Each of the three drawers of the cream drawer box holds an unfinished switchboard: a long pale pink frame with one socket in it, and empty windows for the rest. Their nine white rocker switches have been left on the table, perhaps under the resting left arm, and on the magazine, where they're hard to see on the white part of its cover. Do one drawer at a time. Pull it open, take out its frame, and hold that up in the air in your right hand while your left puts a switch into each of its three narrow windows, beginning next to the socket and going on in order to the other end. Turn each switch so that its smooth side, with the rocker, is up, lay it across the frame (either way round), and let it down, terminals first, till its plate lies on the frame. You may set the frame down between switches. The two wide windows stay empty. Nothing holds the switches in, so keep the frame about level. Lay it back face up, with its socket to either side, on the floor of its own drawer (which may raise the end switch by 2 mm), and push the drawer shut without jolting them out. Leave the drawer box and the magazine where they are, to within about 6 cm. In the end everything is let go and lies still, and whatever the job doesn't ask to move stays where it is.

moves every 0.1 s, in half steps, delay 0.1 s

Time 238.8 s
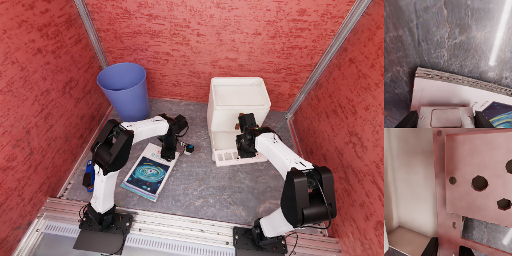C551 R562680360508593535513534407019 L477699365496600500493499400057

R459488426508492501490
R456492433508490501490
R468492455508494501490
R472498465506494503490
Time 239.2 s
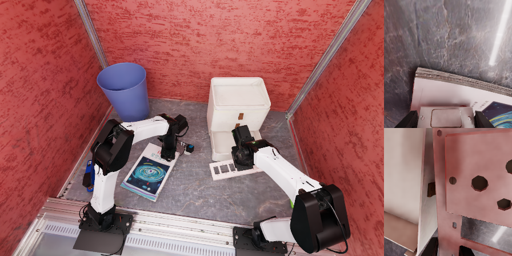C551 R555683348506594535521533408019 L477699365496600500493499400057

R470500471508494503490
R467500474508492503490
R465498478508492503490
R471494489511494505490
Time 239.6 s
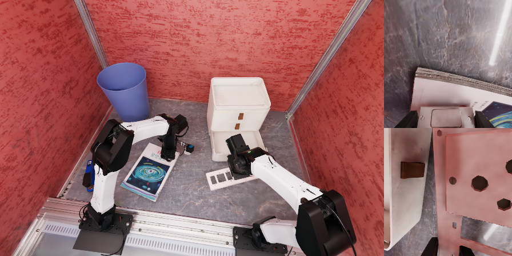C551 R551687341504594533526531408019 L477699365496600500493499400057

R473494493511496505490
R482488498511498505490
R482484502511498505490
R482484502513498505490
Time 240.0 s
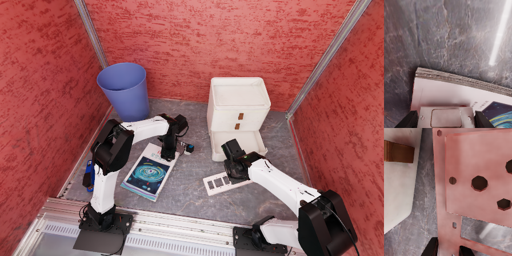C551 R549689339503594533529530409019 L477699365496600500493499400057

R482486500511498505490
R482488498510498503490
R484486500508498503490
R482486500509498505490
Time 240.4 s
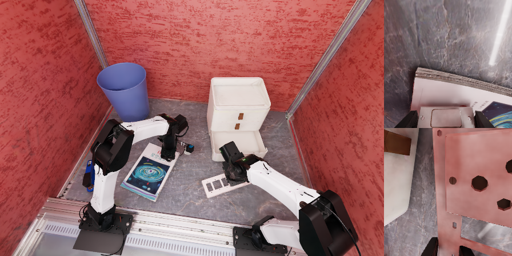C551 R547691337503594533532531410019 L477699365496600500493499400057

R486486504509500505490
R489484505509500505490
R491482507509502505490
R493480507509502505490
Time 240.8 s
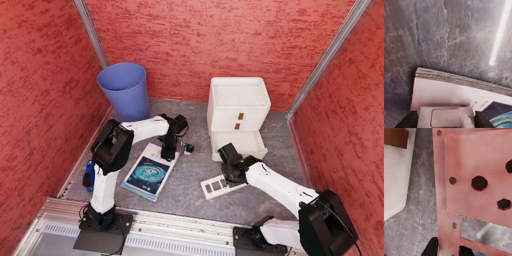C551 R546691337502594533532531411019 L477699365496600500493499400057

R493480507508502503490
R493480505508502503490
R495482507508502503490
R497486506506502503490
